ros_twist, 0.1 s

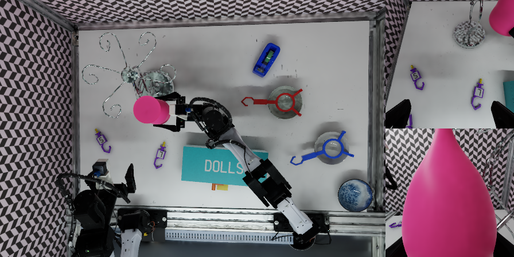R 411 198 184, 3 98 19, 100 -2 -4, 80. L 234 326 219, 70 0 -71, 0 -100 0, 93. Camera 377 -4 1071, -2 10 -99, -1 -100 -10

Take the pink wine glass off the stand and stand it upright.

right_twist: {linear: {x: 0.018, y: 0.008, z: 0.016}, angular: {x: -0.17, y: 0.30, z: 0.05}}
right_gripper: {position: 0.076}
left_twist: {linear: {x: 0.000, y: 0.000, z: 0.000}, angular: {x: 0.00, y: 0.00, z: 0.00}}
left_gripper: {position: 0.093}
